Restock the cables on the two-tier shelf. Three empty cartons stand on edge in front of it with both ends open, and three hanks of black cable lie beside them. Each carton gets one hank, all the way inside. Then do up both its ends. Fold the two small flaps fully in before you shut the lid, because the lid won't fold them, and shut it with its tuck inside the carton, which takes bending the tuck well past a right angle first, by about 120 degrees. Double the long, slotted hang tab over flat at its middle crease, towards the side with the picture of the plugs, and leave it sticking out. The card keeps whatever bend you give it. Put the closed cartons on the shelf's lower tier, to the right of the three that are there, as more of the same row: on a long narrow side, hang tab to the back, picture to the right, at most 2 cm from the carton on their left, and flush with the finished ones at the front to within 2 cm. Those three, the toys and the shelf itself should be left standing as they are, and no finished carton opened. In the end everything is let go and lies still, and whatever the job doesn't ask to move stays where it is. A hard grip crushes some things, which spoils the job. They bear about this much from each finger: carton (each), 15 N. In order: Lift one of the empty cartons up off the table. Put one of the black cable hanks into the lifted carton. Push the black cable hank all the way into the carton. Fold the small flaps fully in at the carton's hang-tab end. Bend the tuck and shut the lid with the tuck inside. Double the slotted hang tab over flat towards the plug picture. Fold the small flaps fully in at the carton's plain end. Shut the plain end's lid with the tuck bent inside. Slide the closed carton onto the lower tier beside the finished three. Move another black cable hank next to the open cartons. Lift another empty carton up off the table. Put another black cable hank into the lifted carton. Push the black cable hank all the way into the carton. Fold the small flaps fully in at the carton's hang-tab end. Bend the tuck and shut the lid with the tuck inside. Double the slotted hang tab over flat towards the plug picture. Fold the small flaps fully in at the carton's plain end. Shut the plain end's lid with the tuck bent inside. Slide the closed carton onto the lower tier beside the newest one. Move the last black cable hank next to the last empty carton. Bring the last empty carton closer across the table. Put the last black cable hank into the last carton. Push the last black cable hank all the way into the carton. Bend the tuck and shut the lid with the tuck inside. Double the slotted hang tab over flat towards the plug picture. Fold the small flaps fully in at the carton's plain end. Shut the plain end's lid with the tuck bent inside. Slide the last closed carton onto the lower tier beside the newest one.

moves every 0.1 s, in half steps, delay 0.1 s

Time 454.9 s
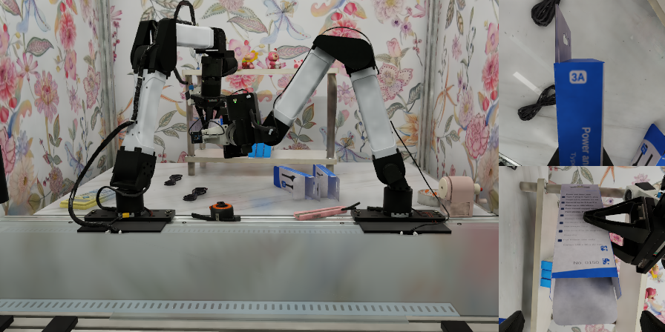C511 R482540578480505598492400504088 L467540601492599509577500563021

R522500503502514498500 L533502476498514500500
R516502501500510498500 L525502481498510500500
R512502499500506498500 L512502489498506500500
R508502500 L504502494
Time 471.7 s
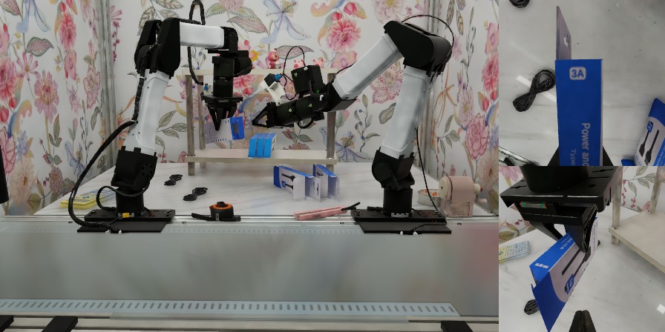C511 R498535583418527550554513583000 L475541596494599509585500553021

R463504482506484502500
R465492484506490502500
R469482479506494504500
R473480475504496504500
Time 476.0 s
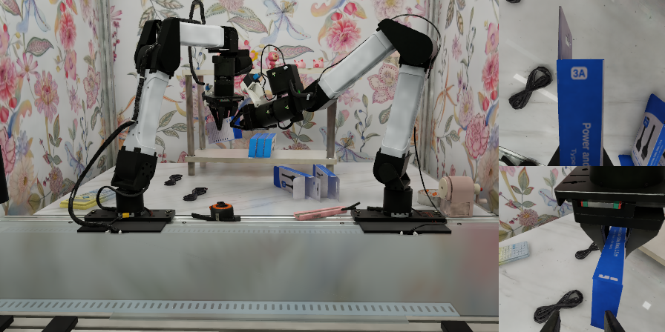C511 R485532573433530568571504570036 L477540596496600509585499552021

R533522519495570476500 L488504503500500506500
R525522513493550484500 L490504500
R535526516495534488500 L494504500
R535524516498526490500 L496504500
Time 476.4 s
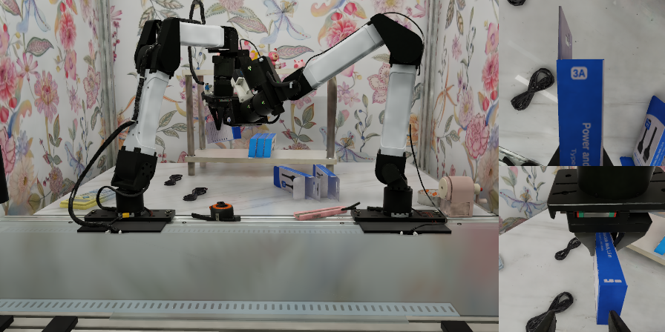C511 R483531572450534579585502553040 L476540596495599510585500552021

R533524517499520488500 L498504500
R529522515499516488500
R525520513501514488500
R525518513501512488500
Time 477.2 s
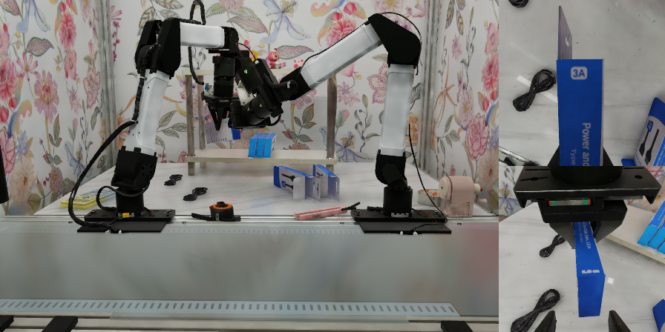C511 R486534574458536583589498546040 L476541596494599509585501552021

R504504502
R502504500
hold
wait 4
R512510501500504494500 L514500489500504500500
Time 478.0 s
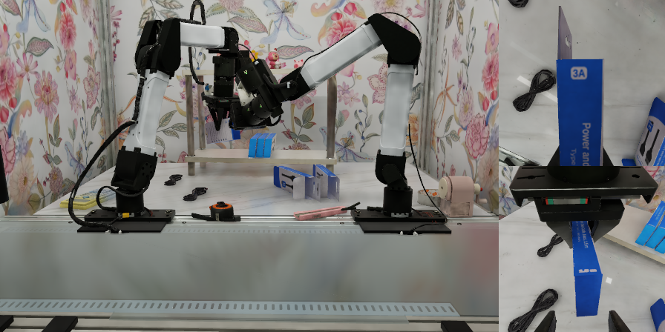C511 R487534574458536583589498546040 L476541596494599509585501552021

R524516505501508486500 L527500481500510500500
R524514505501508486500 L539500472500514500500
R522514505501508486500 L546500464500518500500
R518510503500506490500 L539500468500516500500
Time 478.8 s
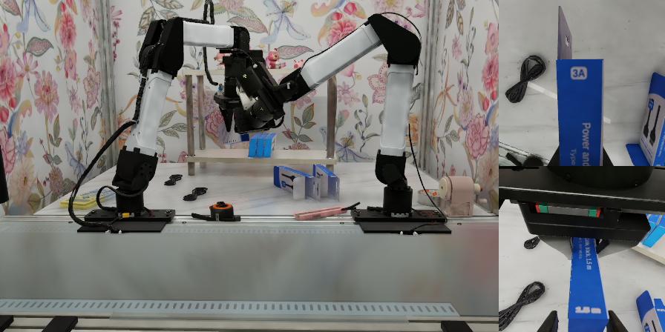C511 R490537575464539585590491542032 L484541590495599510591501542021

R504498502500502500489 L504498498
R504498502500502500494 L504498498
L504498498
L504498498500500500529
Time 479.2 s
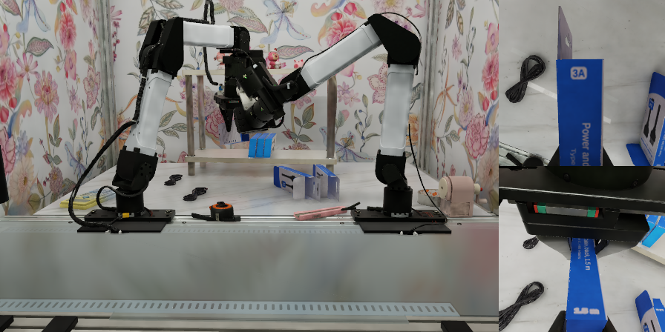C511 R490537575464539585590491542024 L484541590494599510591501542021

L504498498500500500529
L502498498500500500517
R498496500
R498494500
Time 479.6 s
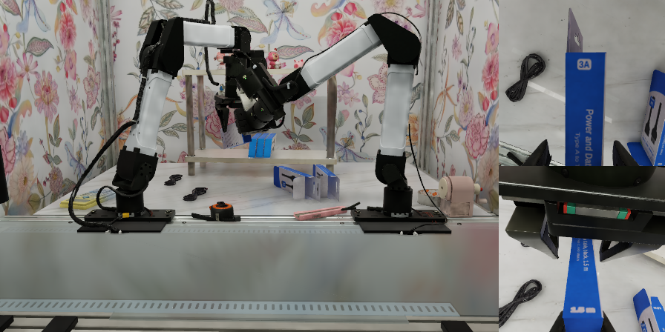C511 R491537575465540585590489542022 L484541589494599509591501541049

R498494500
R494502502502500506500 L500492502
R492510502502500508500 L500486504
R492528502502500508500 L500480504
R494542500 L500478502
R498542502502502502500 L498480500500502500500
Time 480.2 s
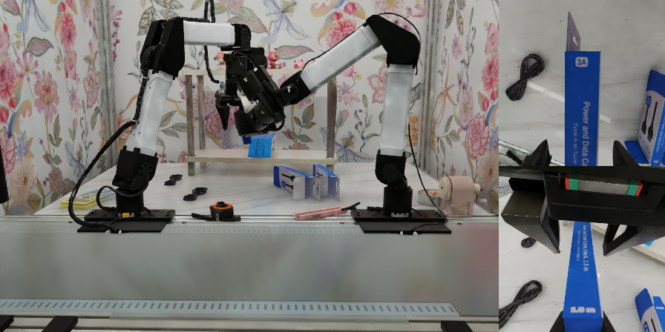C511 R491540575465539585590490542022 L485539590495599510591501541049

R502532504504504500500 L496482498500506500500
R531512519510522502500 L474488503502516502500
R560504531516540499500 L452492510506526502500
R596502548524562497500 L414498510514540503505
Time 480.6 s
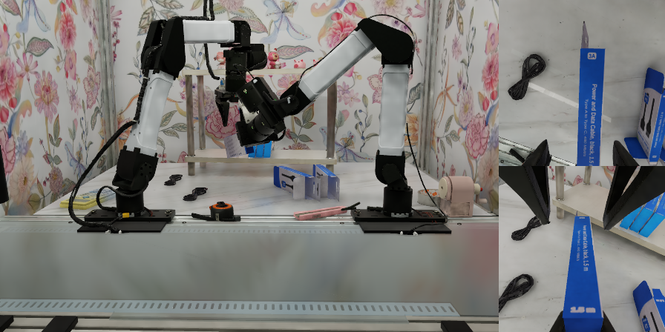C511 R494545576472537589593487535022 L484538590494599509593502537049

R623506558528578495500 L382494513524550499505
R623510562526580503500 L380504498532558497506
R613510561525578511500 L395516487538564492500
R565500573517548521500 L430544465540568494505
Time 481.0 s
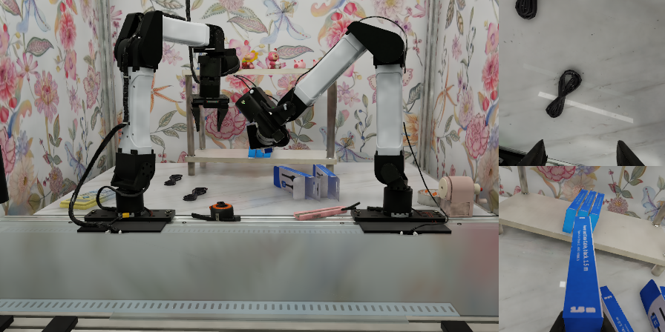C511 R511547586507526596599485497022 L461542585495599516598502519056

R522490587513522527500 L458560456540570496500
R505490602509506522500 L486566451542566494505
R497500610506496510500 L502566450542562492500
R493514616502490500500 L516548463538548490500
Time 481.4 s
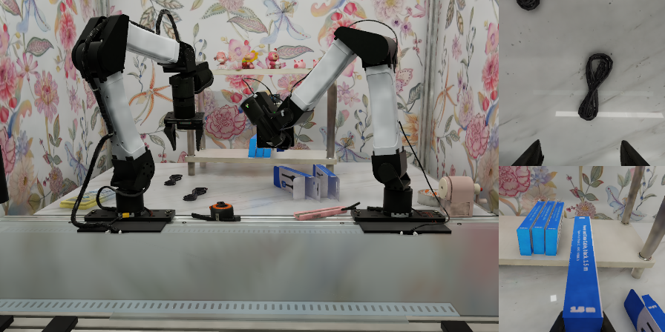C511 R518547599518522596598493483022 L453553573500597526600502492061

R489516619502488498500 L521530481532536491500
R487516619502488498500 L522508507526520491500
R487520617502488498500 L519500517520512493500
R488520591502490498500 L513494519516506493500
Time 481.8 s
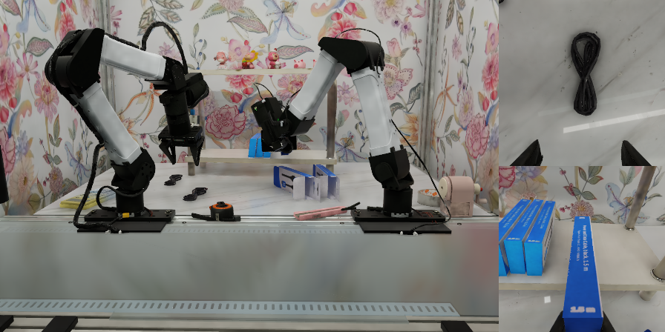C511 R522553617521523595598490481022 L454560566507594534597501475062

R491518564500492496500 L511492518512506493500
R486506535500492498500 L511494514510506494500
R481500519500490500500 L509494512510504496500
R480500511502490502500 L508496510508504496500
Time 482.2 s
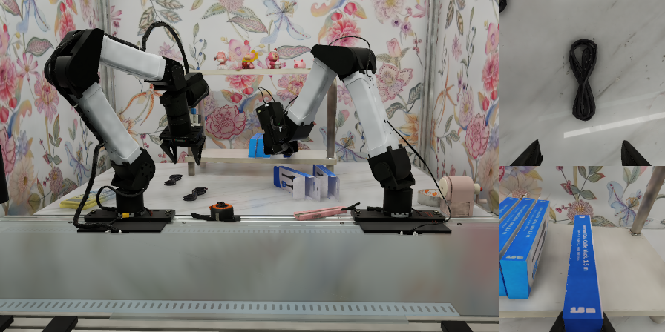C511 R523556626522524595597487481022 L455559567509592537596501474062

R480500509502492502500 L504496508506502496500
R482500509502492502500 L502498504
R484502507500494502500
R486500507
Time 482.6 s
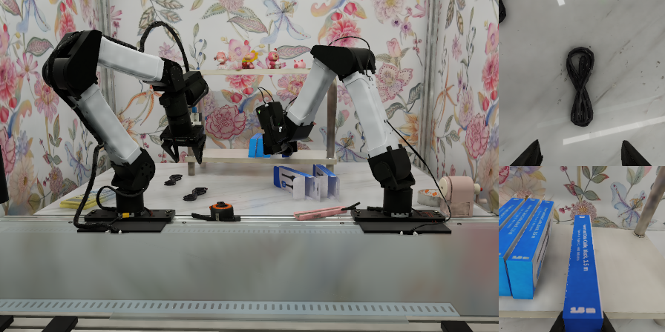C511 R522556627520523595598488482022 L456559568511591540596500472062

R490498504
R494498502
hold
hold
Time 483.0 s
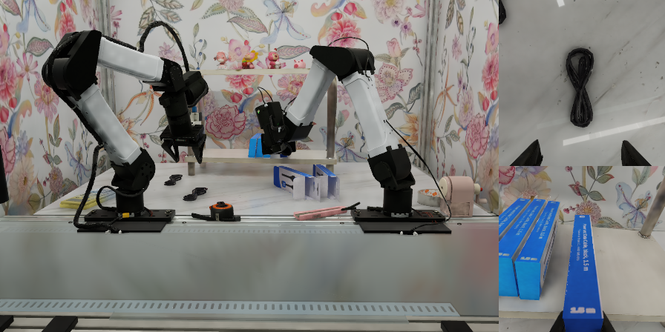C511 R521556627518524595598489484022 L456559568511591540596500472062

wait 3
R495490520510494502500 L502528500
R490482541518488505500 L502556502498496500500
R491494554514490501500 L502580504
R501504562508494498500 L507582512
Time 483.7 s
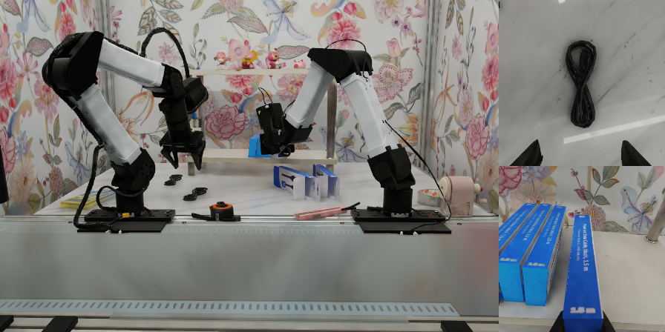C511 R520556630515521597599489487022 L455565567510592538596501472062

R496504550 L511580518506494496496
R494506536502498500500 L515576521510496494500
R489508519 L515552523510496492500
R488510511 L515526525512496491500
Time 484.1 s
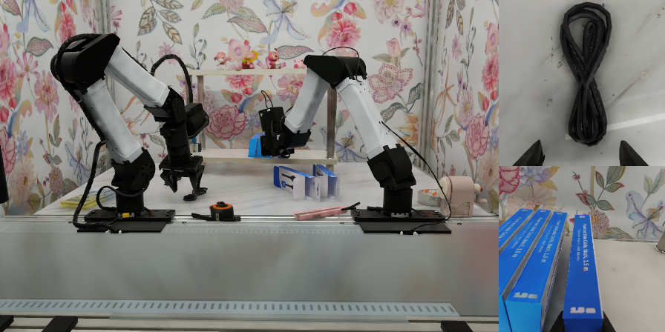C511 R519558639515518597599489487022 L453582566507594534596503473059

R492508504 L519500527512496491500
R496504502 L515494521510496494500
R500506500 L507496514506496496500
R500506500 L502498508
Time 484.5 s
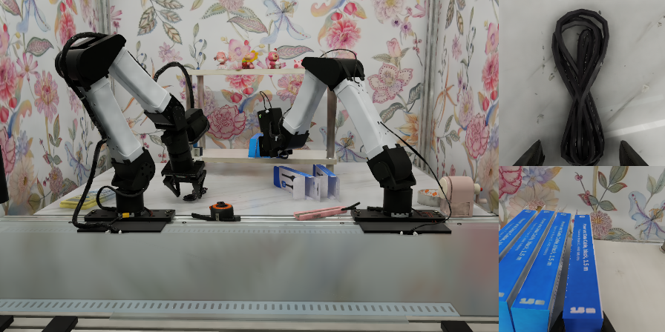C511 R519558639515518597599490487022 L455582568510592539596500473059

R500506498 L500500506
R500506498 L500500504
R500506498 L500500504
R500506498
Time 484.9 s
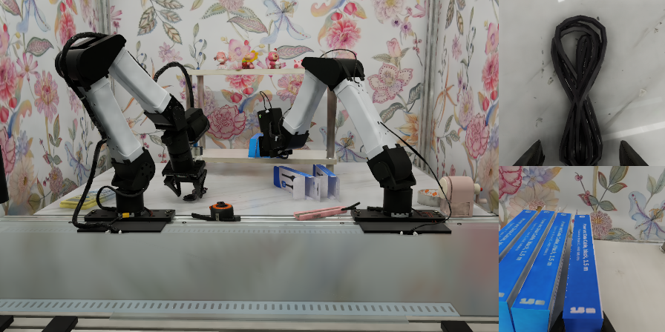C511 R519558639515518597599490487022 L456582569511591539596500473059

R500504498
R500504498
R500506498
R500504498
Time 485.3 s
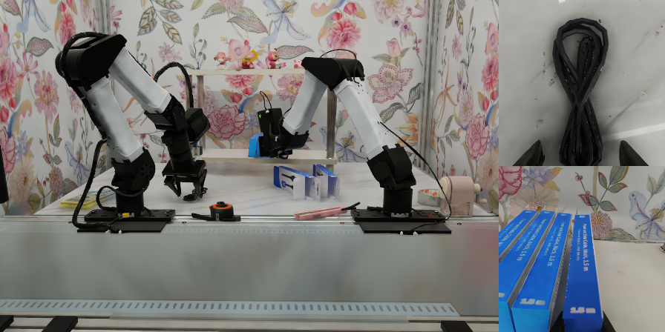C511 R519558639514518597599490487022 L456582569511591540597500475059

R500504500
R502506500
R502504500
R500504498
R500504498
R500504498
R502504498
R502504498
R502504498
R500504498
R500504498
R502504500
R502504500
R502504500500500498505 L500500500500500500468
R500504498498500498505 L500500500500500500468
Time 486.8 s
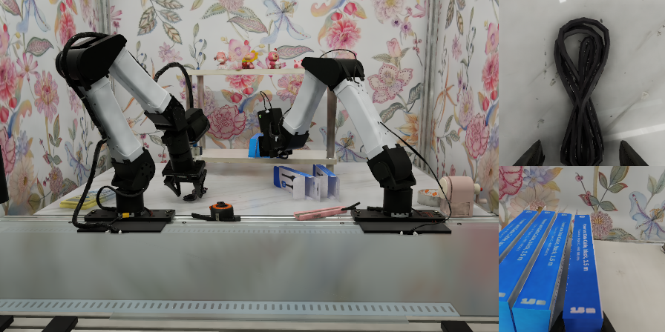C511 R519558639514518597599490487023 L455582569510591540597500475045

L500500500500500500482
R500496502 L500500500500500500483
R500494502 L500500500500500500483
R500492502 L500500500500500500483
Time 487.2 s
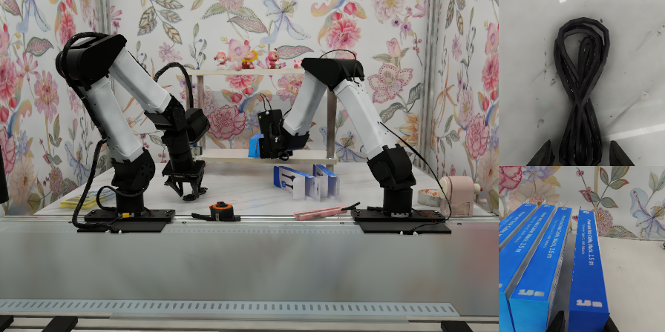C511 R519560639514519597599489488026 L455582569510591540597500475044

R498488494
R497486486502504500500
R499480472 L502484502500506502490
R500472458502506500500 L502468504500510504490
R495458430 L513444515500530504490
R494434414506506502500 L523422531502548502490
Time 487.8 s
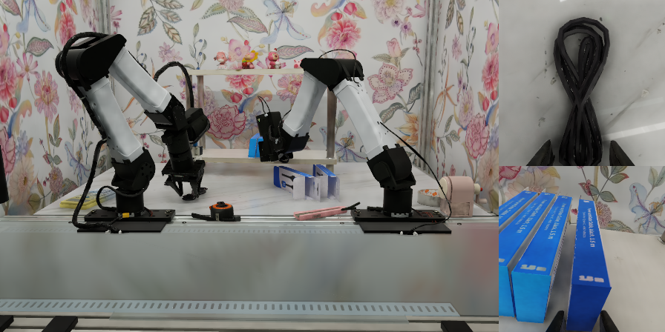C511 R519562635515521597598485488026 L455581569510592539596501472044

R507420402504502504500 L540420548502576500490
R525420397500498504500 L548430552500596500490
R569442397482488505507 L557452553498614500490
R601460399466480508507 L563464553498624498490
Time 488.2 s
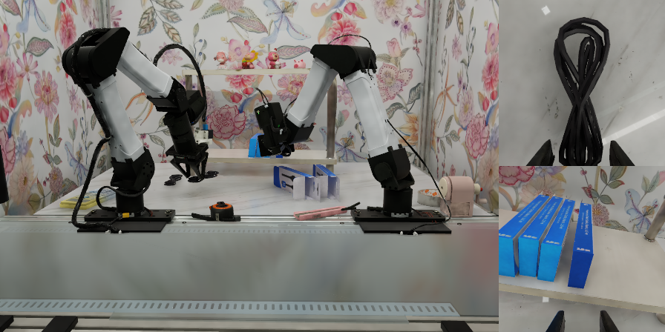C511 R519554619512523597598482492028 L460571578520591535584503445044

R622476404457474512513 L569474555500628496490
R628488414453472516510 L575478557502630492490
R626506418451468518513 L573488555502630490490
R618520416447462518508 L569496553501628488490
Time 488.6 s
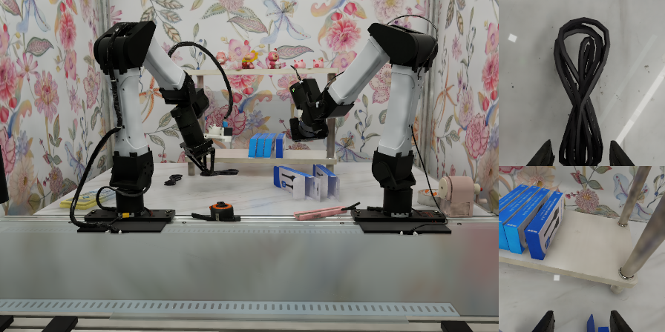C511 R544545605500540592599491504046 L470570591534593514534501406044

R621516424453462516500 L560512543499628488490
R621508430457462516500 L554524536497626488490
R600502451472474505500 L541540520495588488490
R575490473486482497500 L530552507491550488490
